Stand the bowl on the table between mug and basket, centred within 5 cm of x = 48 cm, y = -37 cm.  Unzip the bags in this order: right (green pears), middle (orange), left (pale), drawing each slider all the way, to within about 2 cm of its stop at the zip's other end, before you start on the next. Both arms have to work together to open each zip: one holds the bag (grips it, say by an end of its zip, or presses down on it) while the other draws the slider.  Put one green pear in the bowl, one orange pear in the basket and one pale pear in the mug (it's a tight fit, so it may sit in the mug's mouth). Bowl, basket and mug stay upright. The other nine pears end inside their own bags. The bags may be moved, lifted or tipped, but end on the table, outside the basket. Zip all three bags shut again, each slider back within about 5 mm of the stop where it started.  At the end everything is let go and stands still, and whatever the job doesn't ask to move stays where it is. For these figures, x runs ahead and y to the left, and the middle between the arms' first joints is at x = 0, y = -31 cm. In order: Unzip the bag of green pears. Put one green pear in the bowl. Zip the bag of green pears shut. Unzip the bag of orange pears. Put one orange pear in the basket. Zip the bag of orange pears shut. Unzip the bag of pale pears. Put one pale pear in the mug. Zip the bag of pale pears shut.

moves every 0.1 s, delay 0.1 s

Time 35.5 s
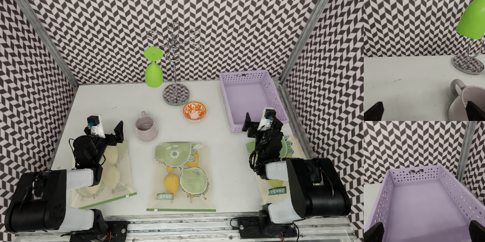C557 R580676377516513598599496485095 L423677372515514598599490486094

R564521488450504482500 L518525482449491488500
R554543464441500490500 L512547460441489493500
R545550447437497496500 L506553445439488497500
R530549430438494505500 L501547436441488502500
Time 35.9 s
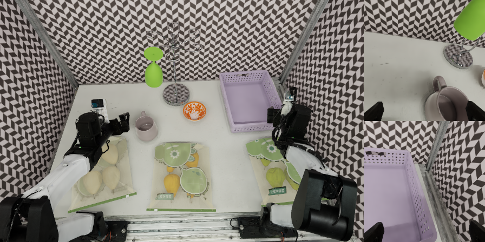C557 R605673377531543585594471481095 L431674372515548587597475497094

R518545421440493511500 L497539432444489506500
R503544417443491519500 L493534430446490510500
R493545416444491525500 L490534428446491513500
R482541416448491532500 L486532423447491516500
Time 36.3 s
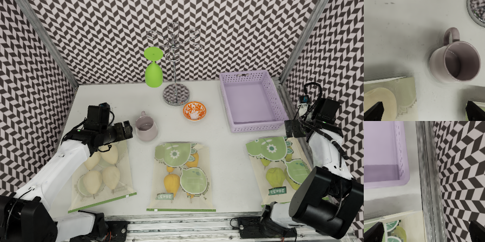C557 R617681359527581552595470497095 L433683357507584554597482516094

R475534417452492535500 L483527421449492518500
R470525427461493534500 L483520429458494517500
R468517437469494531500 L483513439467495516500
R472508457480495522500 L486505458479496511500
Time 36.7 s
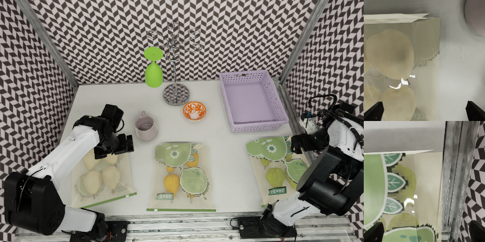C557 R617691339501599512600498508095 L432691338493599511597504525094

R478500474488496515500 L489499474488497508500
R484496486494497509500 L492497485493498505500
R489496491496498507500 L494497490495498504500
R490497493497499506500 L495498492496499504500
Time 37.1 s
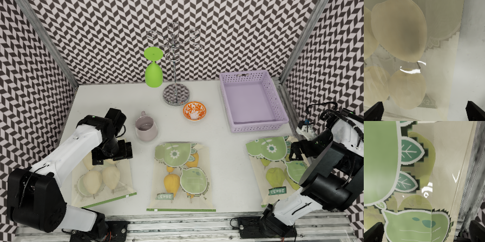C557 R613693332490600501599510511095 L430692332488599501596511526094

R491497494497500506500 L495497493496499503500
R492498495498500505500 L497498494497499503500
R495499496498500504500 L498498497
R497500497 L499499498
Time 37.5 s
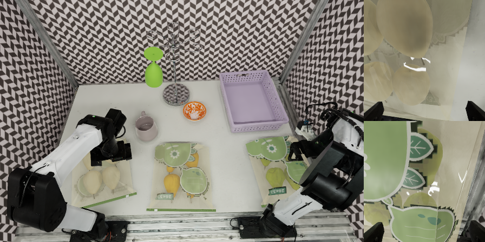C557 R611692331486599499598514512095 L429692330486599498595515526094

R499500498
hold
hold
hold
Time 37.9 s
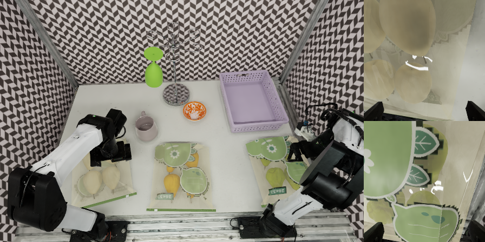C557 R611692330484599498598516512095 L429692330485599497595516527094

hold
L496508500501501499500
L491516498501502499500
L491526498
L492531498
L496528502
L498526504
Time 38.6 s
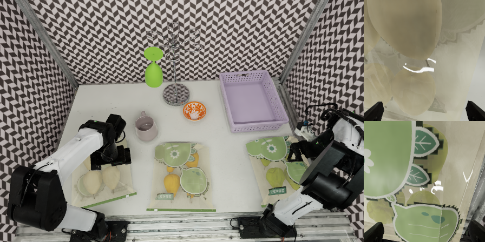C557 R611692330484599498598516512095 L427699328485599496595516526094

L498519504
L499516502
L490516503500503498500
L481516504500506498500
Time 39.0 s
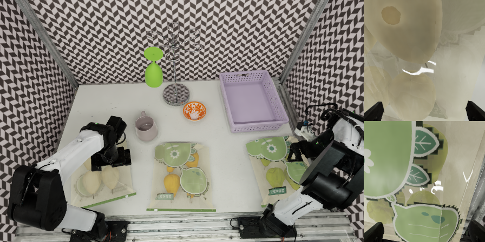C557 R611692330484599498598516512095 L426700328483598497595517525094

L469516505500509498500
L462516505500512498500
L460516506500514498500
L460515506500517498500
